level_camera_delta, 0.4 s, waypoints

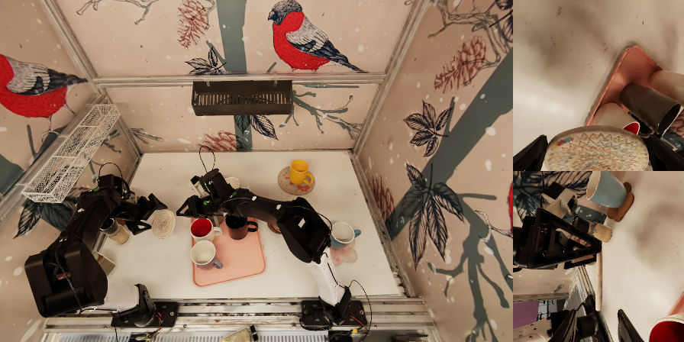R -267 709 405, -90 42 -10, 36 86 37, 37. L -372 741 410, 43 86 28, 64 -51 58, 89. Camera 877, -1 76 65, 100 1 0

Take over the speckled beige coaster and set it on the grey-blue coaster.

R489508499500500500499 L499499502501500500497
